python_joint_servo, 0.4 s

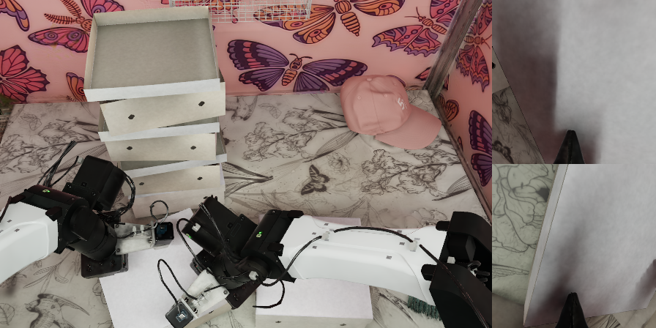R joints 61 100 68 -33 -1 -76, 194 53 89, 19 37 -91, 64 66 40, 0. L joints -19 76 47 -47 0 62, 242 219 89, 24 -9 -97, -96 -18 -22, 0. Camera -117 1 803, 62 -1 -78, 0 -100 1
right.servo_j([1.069, 1.752, 1.179, -0.574, -0.011, -1.334])
right.gripper.move(0.000)
left.servo_j([-0.332, 1.318, 0.812, -0.826, -0.004, 1.074])
left.gripper.move(0.000)

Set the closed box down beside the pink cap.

right.servo_j([0.920, 1.754, 1.319, -0.844, -0.199, -1.210])
left.servo_j([-0.168, 1.024, 0.754, -1.057, 0.197, 1.001])
